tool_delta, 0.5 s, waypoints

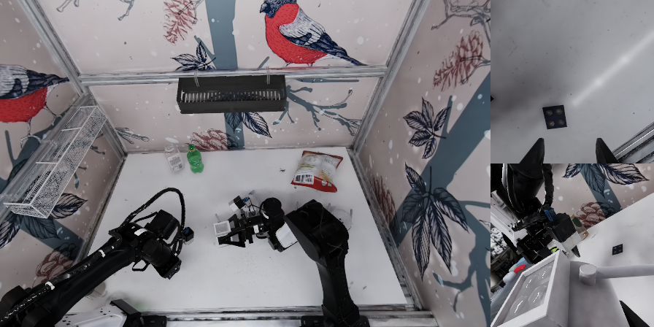R -96 770 352, -97 0 -26, -21 59 78, 78. L -263 813 267, 11 99 5, 73 -4 -69, 44. Camera 895, -2 76 65, 100 3 0

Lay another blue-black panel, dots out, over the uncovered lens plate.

R500500500500500500488 L479485529505497488501
